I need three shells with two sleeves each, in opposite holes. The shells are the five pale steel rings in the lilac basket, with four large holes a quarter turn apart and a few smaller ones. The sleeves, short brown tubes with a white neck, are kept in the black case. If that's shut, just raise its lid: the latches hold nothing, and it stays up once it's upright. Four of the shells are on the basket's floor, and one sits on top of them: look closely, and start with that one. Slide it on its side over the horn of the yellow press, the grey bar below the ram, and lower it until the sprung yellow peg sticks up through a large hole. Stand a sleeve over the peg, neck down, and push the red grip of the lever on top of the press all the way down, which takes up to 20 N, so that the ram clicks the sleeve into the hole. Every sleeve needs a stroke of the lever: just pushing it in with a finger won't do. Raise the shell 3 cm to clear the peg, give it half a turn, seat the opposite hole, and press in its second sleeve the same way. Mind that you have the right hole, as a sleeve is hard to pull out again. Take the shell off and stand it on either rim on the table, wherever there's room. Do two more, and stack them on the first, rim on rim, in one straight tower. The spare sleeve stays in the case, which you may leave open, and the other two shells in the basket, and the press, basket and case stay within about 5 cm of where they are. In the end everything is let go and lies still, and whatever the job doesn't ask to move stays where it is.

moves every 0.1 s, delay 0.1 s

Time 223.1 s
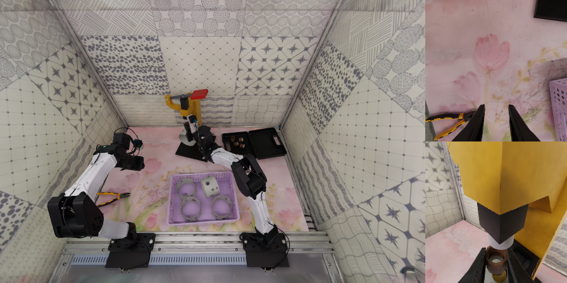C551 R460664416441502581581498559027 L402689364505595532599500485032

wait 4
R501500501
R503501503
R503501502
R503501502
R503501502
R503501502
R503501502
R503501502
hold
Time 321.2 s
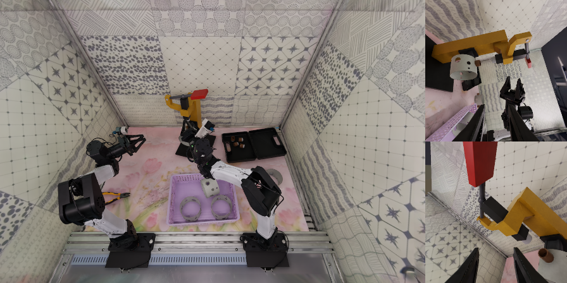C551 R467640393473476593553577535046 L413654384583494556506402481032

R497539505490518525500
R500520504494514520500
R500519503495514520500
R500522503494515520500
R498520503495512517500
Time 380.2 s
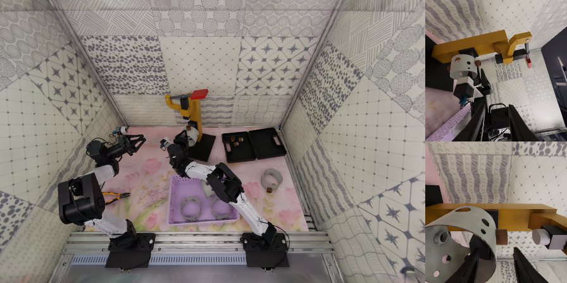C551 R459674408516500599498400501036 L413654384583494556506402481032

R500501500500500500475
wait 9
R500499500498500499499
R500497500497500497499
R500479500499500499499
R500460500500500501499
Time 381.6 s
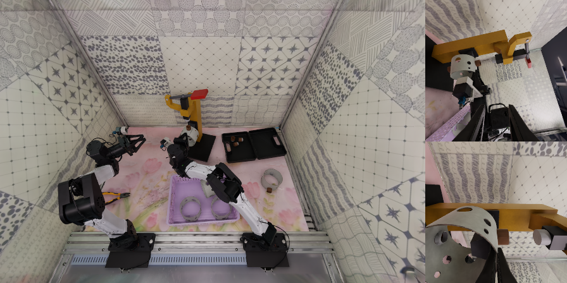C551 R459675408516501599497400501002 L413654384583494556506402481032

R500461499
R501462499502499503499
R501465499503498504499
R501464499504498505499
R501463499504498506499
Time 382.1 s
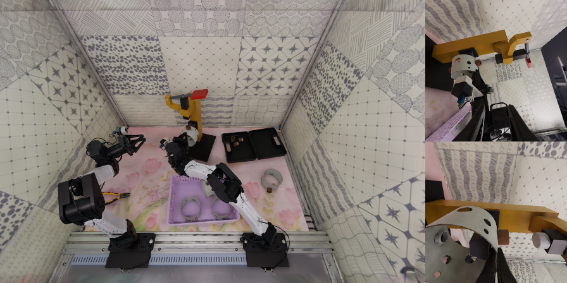C551 R459674408518503598493400505002 L413654384583494556506402481032

R501463499504498506499
R501464498504498506499
R501468499504499506499
R501479499503499504499
R501492499
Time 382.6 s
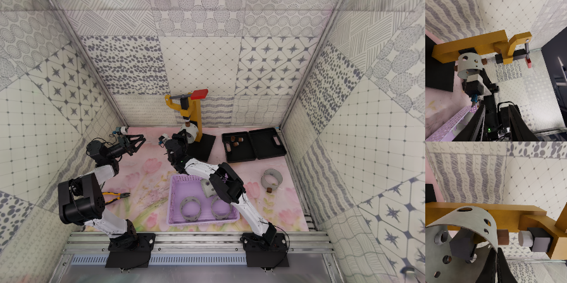C551 R459666408516502599496400502002 L413654384583494556506402481032

R501502499
R501506500
R501507500
R501506500
R501506500
R501506500
R501506500
R501506500
R501505500
R500504500
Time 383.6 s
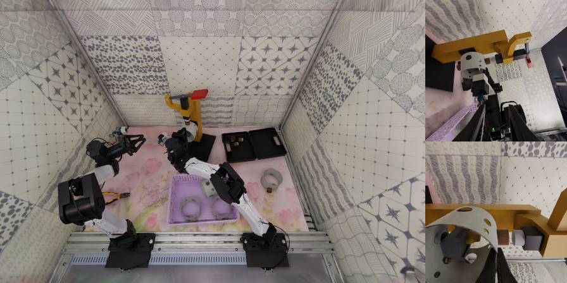C551 R459664408515501599497400501002 L413654384583494556506402481032

R500502500
R500502500
R500502500
R500503500
R500502500
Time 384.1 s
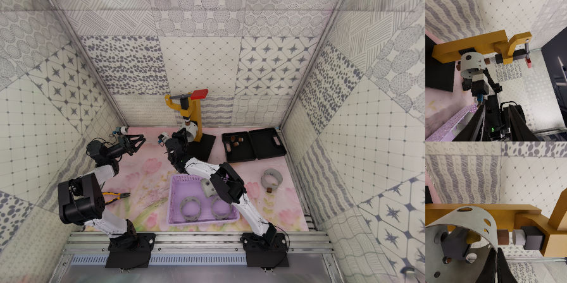C551 R459665407515501599498400501002 L413654384583494556506402481032

R500502500
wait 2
R501500493501502501499
R502498486502504502499
R498498473501504502499
R493495462501503501499
R488490462
R489489458498499503499
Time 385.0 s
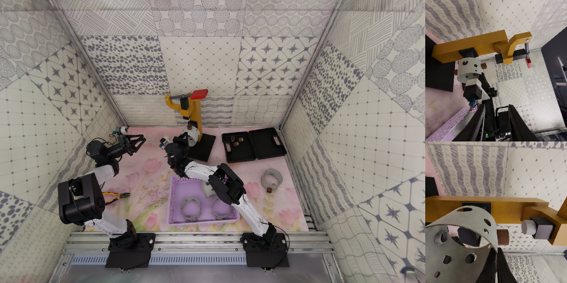C551 R460670402521502598496400502002 L413654384583494556506402481032

R496491459495499505499
R503492468495500504499
R516497472491501504499
R525504473486501504499
R532510473483501502499
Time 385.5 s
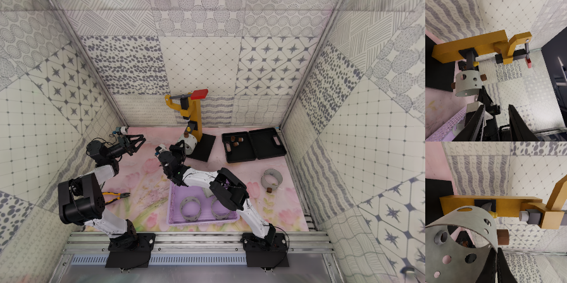C551 R459671390518508598499400509002 L413654384583494556506402481032

R537503474483501504499
R541499476484502505499
R546497478484503505499
R539497481486503504499
R543498483486503503499
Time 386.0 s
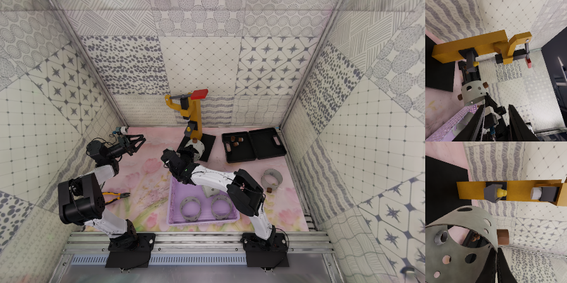C551 R471670382517527595507404526002 L413654384583494556506402481032

R546499483485504503499
R551499480484503503499
R542497483487503502499
R543496482487503503499
R543498482485503503499
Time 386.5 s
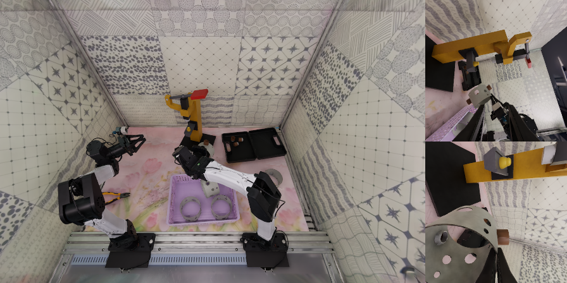C551 R486667378517542589516410540002 L413654384583494556506402481032

R548501480483503503499
R553500480482503504499
R554501479482503504499
R551503478481502504499
R548507478480501504499
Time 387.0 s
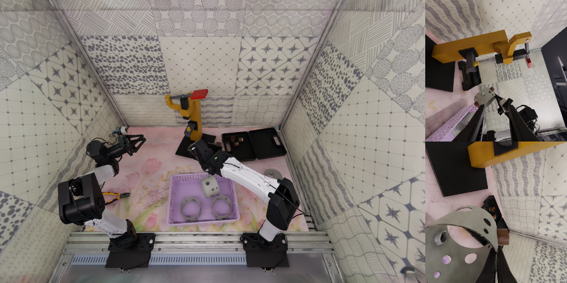C551 R505664373515559579527420554002 L413654384583494556506402481032

R547511478479500504499
R545513478479499504499
R546514478479498504499
R544514478479497504499
R543514478479496504499
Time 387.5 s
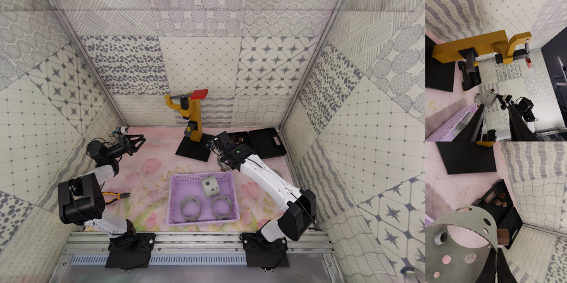C551 R521665371512573568537434565002 L413654384583494556506402481032

R541516478479496504499
R540517478479496505499
R540518478479496505499
R526515480482495504499
R524515480483495504499
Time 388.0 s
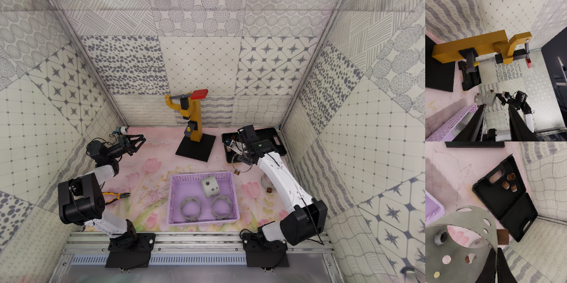C551 R541668369508584553544449574002 L413654384583494556506402481032

R525514482482495505499
R531515483481497507499
R527513485483498505499
R524515485482497506499
R524517484481497507499
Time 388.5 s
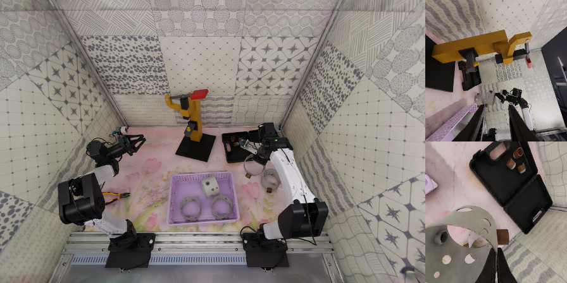C551 R556672367505591542550461578002 L413654384583494556506402481032

R529518484479498509499
R525516484481498507499
R522516481480498508499
R521516479479498510499
R525517479477499512499
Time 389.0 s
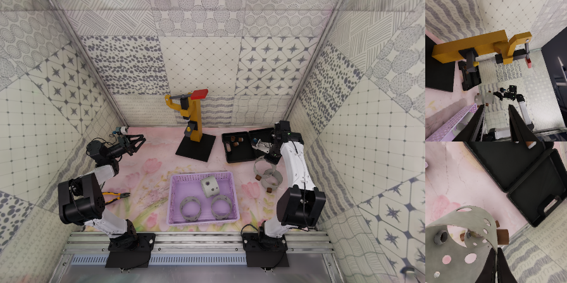C551 R570676367502596528555475580002 L413654384583494556506402481032

R519515479480500510499
R511517481482499509499
R504516483485499509499
R504515487487500509499
R506515489488502509499
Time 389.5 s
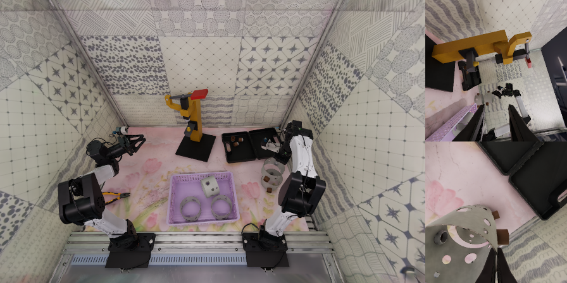C551 R582681367499599517559487580002 L413654384583494556506402481032

R504513488489502508499
R499510489490501508499
R496508488491500508499
R495507489491500508499
R493507488491499508499
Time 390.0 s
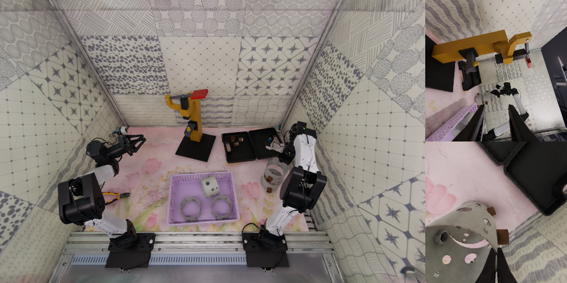C551 R588685368498599514563490577002 L413654384583494556506402481032

R494507489491499508499
R494508488491498508499
R494508488492499507499
R492507487492498507499
R489506487492498507499
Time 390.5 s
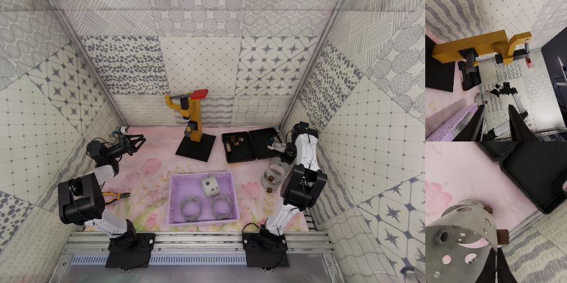C551 R591686369498599514564491577002 L413654384583494556506402481032

R488506486491498508499
R488506485491498508499
R488506485491498508499
R488505485491499508499
R488504485492499507499
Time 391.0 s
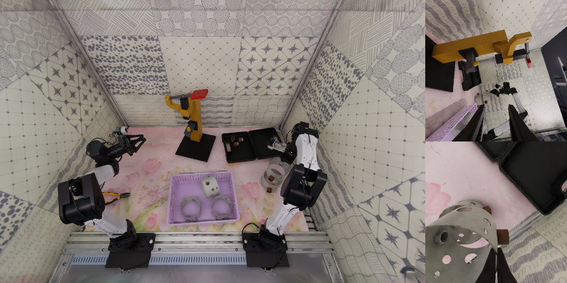C551 R591687369496599514563492577002 L413654384583494556506402481032

R489503485492499506499
R491501486493499504499
R494501488494500503499
R496501492496500502499
R497501495
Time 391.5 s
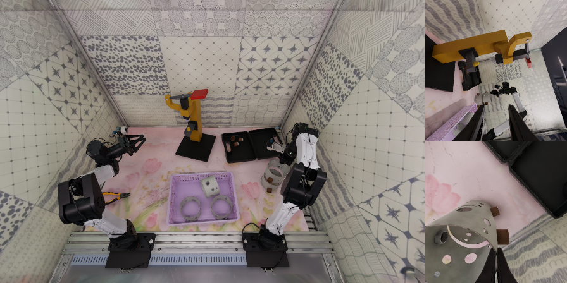C551 R588687367492599508563499578002 L413654384583494556506402481032

R499501498
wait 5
R501501502
R502503504502499499499
R502505503
R502507501501500499499
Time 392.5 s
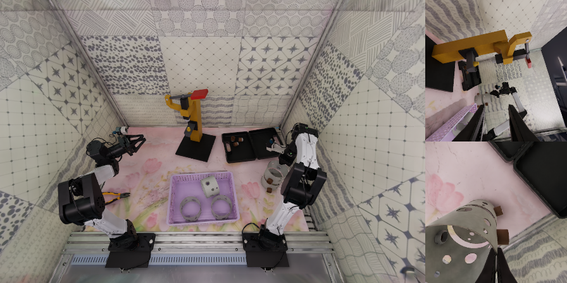C551 R588687366491599507562500578002 L413654384583494556506402481032

R501510499
R500510497499500500499
R500508497
R501505498
R501504499
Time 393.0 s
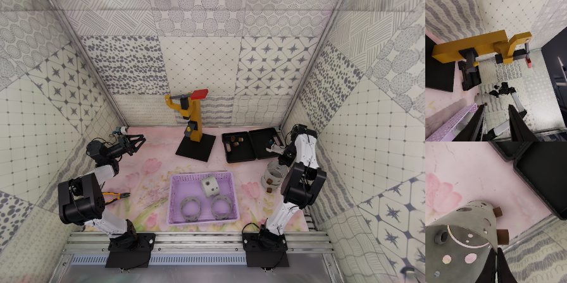C551 R588689366491599507562500578002 L413654384583494556506402481032

R501503499
R501503498
R501503498
R501503498
hold
hold
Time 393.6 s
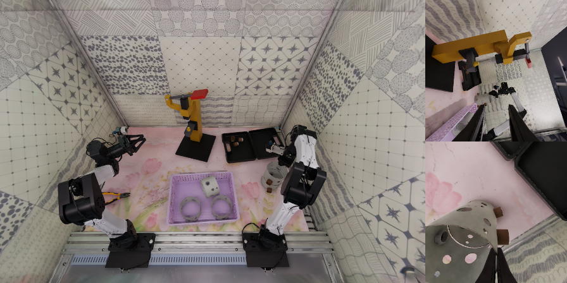C551 R588691366491599506562501578002 L413654384583494556506402481032

hold
R500498500
R500498499
R500498499
R500498499
R500498499
R500498499
R500498500
R500498500
R500497500
R500497500
R500498500
R500498500
hold
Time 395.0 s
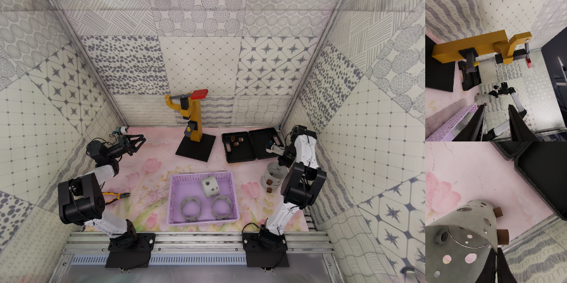C551 R588691366491599507562500578002 L413654384583494556506402481032

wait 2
R500500500
R500502500499500501499
R500504501
R500505501498500501499
R500505501
R500505501
R500505501
R500505501
R500505501498500501523
R500505501498500501523
R500506502499500501516
R500507501
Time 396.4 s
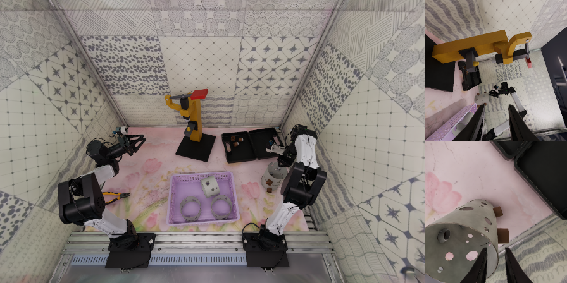C551 R588690366491599506562501578024 L413654384583494556506402481032

R500506501
R500504500
R500497501502500500500
R500492501503500499500
R500479501507500497500
R500467502511500495500
R490459497512502494511
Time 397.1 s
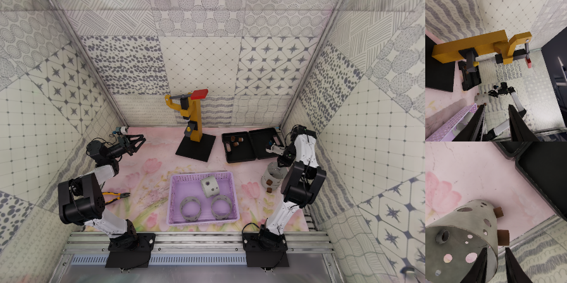C551 R588691366491599505562501578024 L413654384583494556506402481032

R481455492512504494511
R469465486507503495506
R460479482502501497500
R456490479
R469495483498502499500
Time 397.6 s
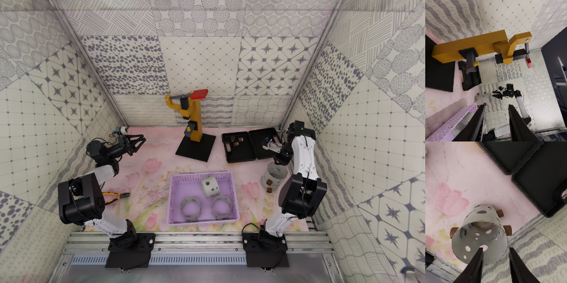C551 R579679363496599516562490578034 L413654384583494556506402481032

R470493483498502498500
R469491482499502498500
R461490480499501497500
R469491482
R471490482500502498500
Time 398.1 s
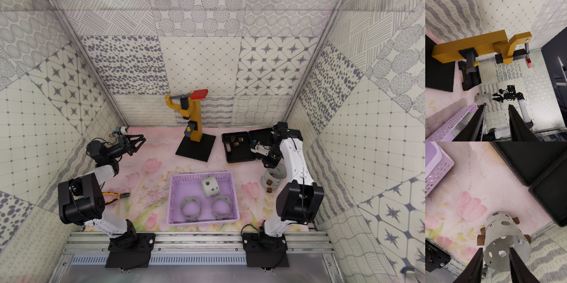C551 R564678358496599512559493580034 L413654384583494556506402481032

R470492482500502498500
R464492480499501498500
R470493483
R472493483500501498500
R471494484501501498500
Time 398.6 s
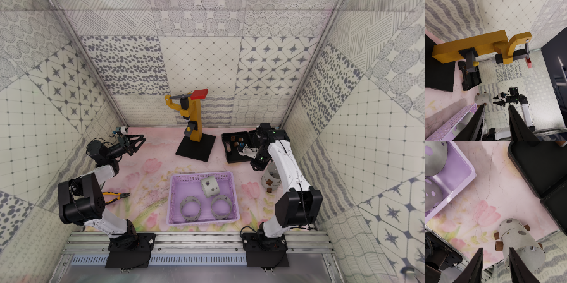C551 R550676354496599509556494583034 L413654384583494556506402481032

R464494482501500498500
R459494481501498499500
R461495482501499499500
R464495483501500499500
R463497485501500499500
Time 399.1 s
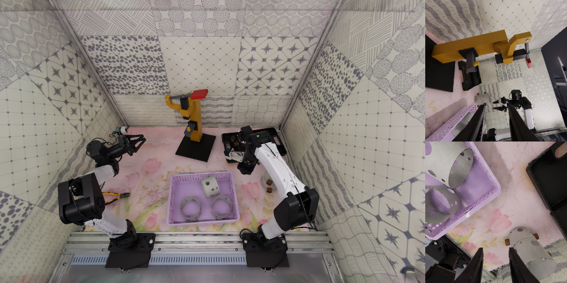C551 R534676348496600507550495586034 L413654384583494556506402481032

R462498487
R460499489501501499500
R472499494
R472501495502501500500
R470502494502499500500
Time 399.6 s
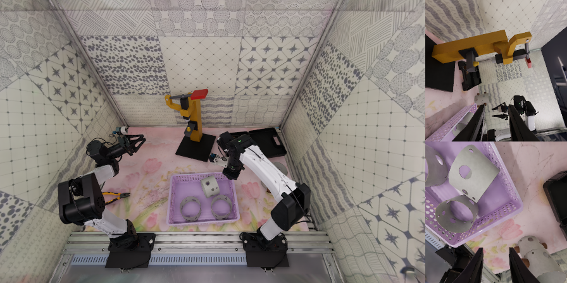C551 R518677342497600505546497589034 L413654384583494556506402481032

R461504492502496500500
R465503494502497501500
R466505495502497501500
R464506495502498502500
R457508493502496502500
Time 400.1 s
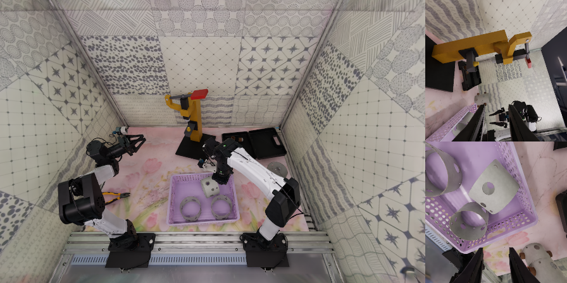C551 R507680337499600502540499592034 L413654384583494556506402481032

R462507495502496503500
R463509494502497503500
R462510493501497503500
R456512490501496502500
R462510492501497502500
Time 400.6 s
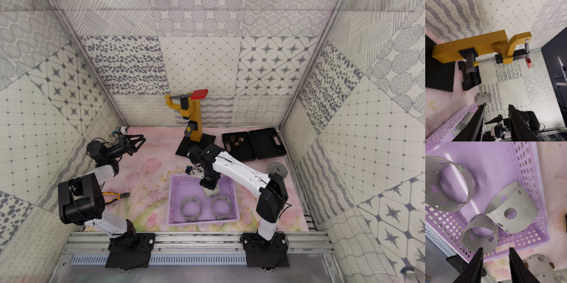C551 R493685333500600500532500595034 L413654384583494556506402481032

R467512493500497502500
R472512495501497502500
R473512495501497502500
R474512495501496502500
R478509496501497503500
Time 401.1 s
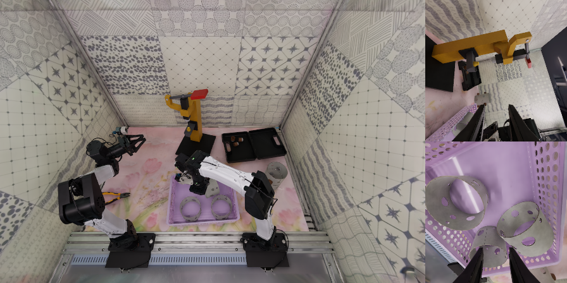C551 R483692330503600497526502596034 L413654384583494556506402481032

R481506498501498503500
R483503498501498503500
R485502498501499503500
R485502498502499503500
R486503498502500503500
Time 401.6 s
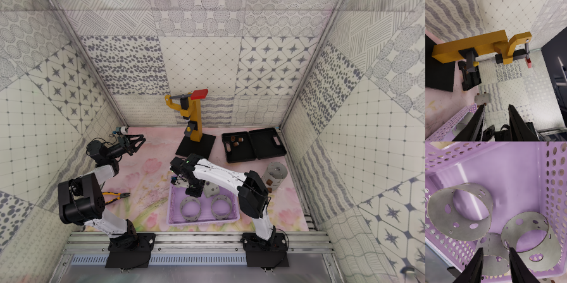C551 R479695328503600496523503597034 L413654384583494556506402481032

R486503498502500503500
R486504498
R488502499
R490500500
R492499500
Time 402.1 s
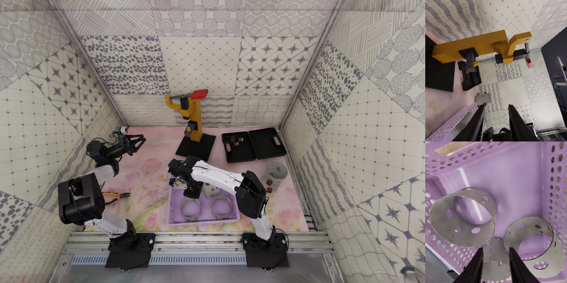C551 R477697328502600497523503597034 L413654384583494556506402481032

R492498500
R493498500
R493498500
R494498500
R495498501
R497498501
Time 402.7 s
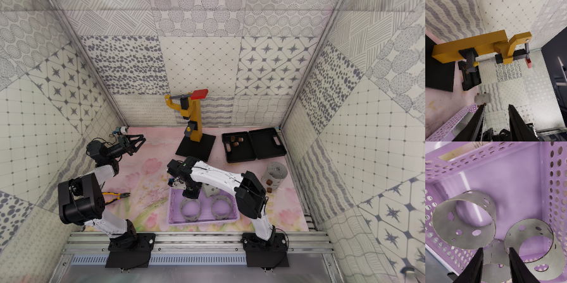C551 R475697327501600498523502597034 L413654384583494556506402481032

hold
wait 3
R497503502501499500500
R493506504501498502500
R489513504502497502500
R487520504501496502500
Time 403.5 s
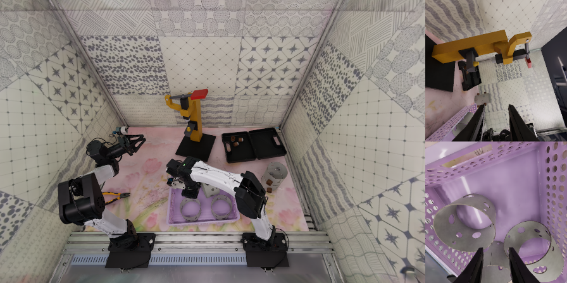C551 R473697328499600499523502597034 L413654384583494556506402481032

R492525502500496500500
R499527499500496498500
R504525497499497497500
R504520497499497498500
R503517499499497498500
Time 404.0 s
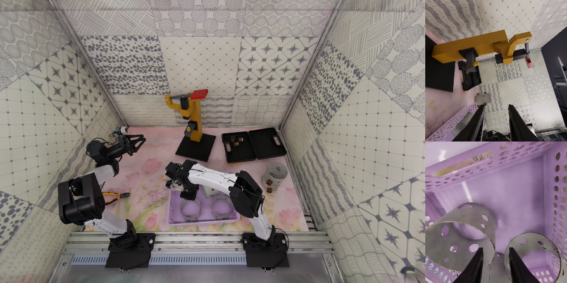C551 R471704329498600499522501598034 L413654384583494556506402481032

R504516498499497498500
R505517498499498497500
R506517497499498497500
R505516497499498497500
R506513497499498497500
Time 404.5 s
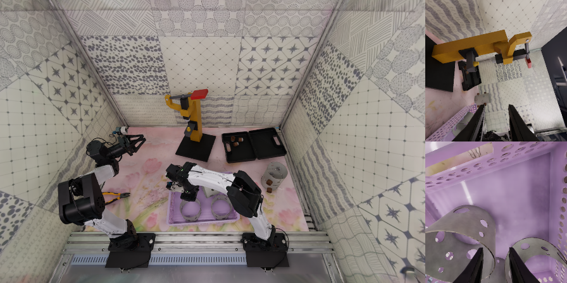C551 R471708329499600499521501598034 L413654384583494556506402481032

R505510498499498498500
R505508498499498498500
R505507498499498498500
R506507497499498498500
R506507497499498497500
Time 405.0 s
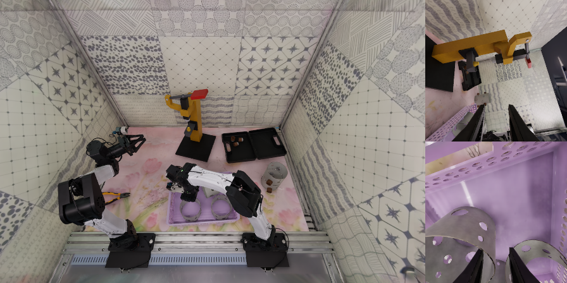C551 R471709329499600499521501598034 L413654384583494556506402481032

R505506498499498498500
R503503499
R502502499
hold
hold
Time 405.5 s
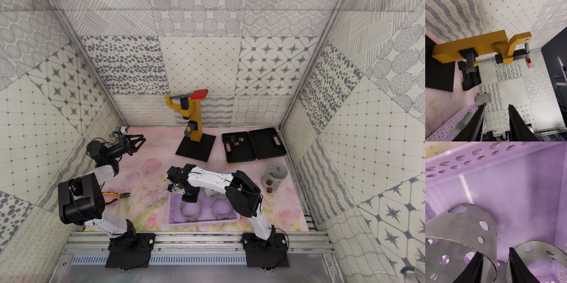C551 R472711328501600498519502598034 L413654384583494556506402481032

hold
R500499501500500500466
R500499501500500500466
R500499501500500500486
hold
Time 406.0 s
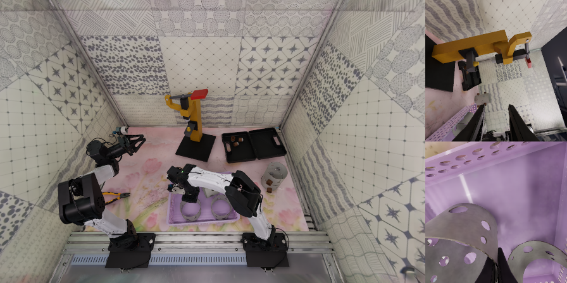C551 R472711328501600498519502598003 L413654384583494556506402481032

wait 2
R499491500501500503498
R498484500501500505498
R500465501503500510498
R501446501505500515498
R501429502506500520498
R499420502507499523498
R499425511510504523498
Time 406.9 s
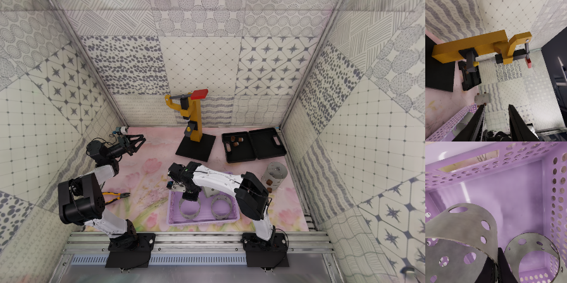C551 R472700328490599503518499598003 L413654384583494556506402481032

R497433518512508521498
R494443525515513520498
R491448532518517520498
R490451535521520521498
R491454536522522521498
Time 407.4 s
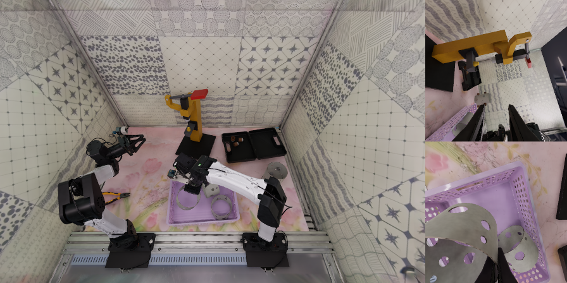C551 R472683333474595517526490596003 L413654384583494556506402481032

R493457536522524521498
R493458536523525521498
R492458538523525522498
R492455538524525523498
R490452536525524525498
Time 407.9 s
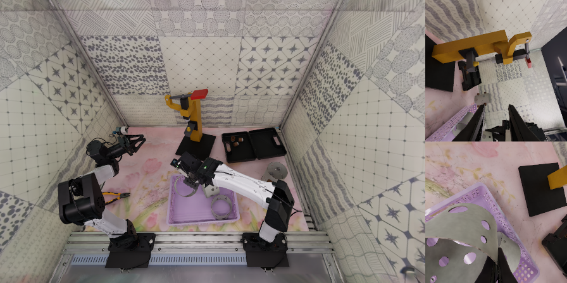C551 R472678345471584545552474582003 L413654384583494556506402481032

R490450535526524526498
R490450535527524527498
R491450535527525527498
R492450536527525527498
R493451535527525528498
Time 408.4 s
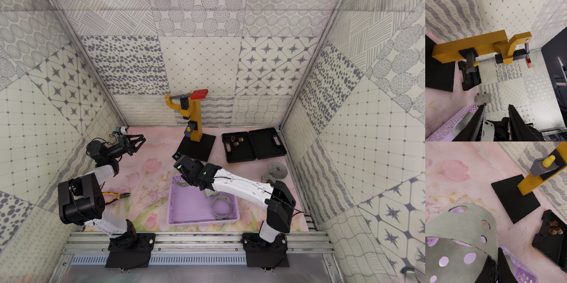C551 R471675353473569567570466563003 L413654384583494556506402481032

R494455535527525528498
R494462534526525527498
R494467533526525526498
R495470532525525526498
R497472530526525527498
